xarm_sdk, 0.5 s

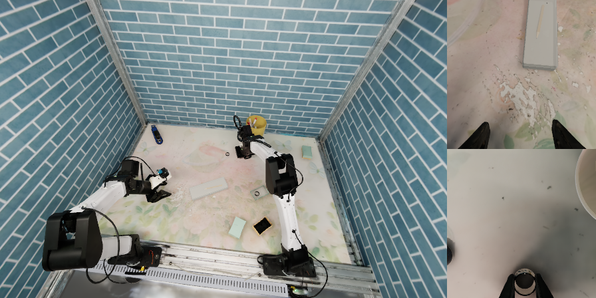R 543 -127 15, 41 12 -90, 31 -95 1, 20. L 260 227 89, 34 -61 -71, -86 -51 2, 60. Camera -122 -42 861, 64 2 -77, 5 -100 2
right.set_servo_cartesian([542.8, -127.2, 15.5, 179.3, -25.5, 18.1])
right.set_gripper_position(183)
left.set_servo_cartesian([260.0, 227.4, 88.7, 178.3, -44.4, -58.0])
left.set_gripper_position(548)

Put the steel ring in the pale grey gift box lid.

right.set_servo_cartesian([544.6, -126.2, 78.7, 179.5, -26.5, 18.3])
right.set_gripper_position(0)
left.set_servo_cartesian([260.0, 227.3, 88.8, 178.2, -44.4, -58.0])
left.set_gripper_position(544)
